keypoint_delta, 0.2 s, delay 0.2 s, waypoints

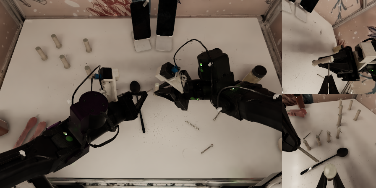R 54 560 288, -82 51 24, 27 0 96, 13. L 2 515 251, 71 31 64, 55 -81 -21, 2. Camera 700, -1 90 44, 100 1 0

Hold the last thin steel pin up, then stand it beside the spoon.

R500500500502500511495500487 L505501503496505503501498501
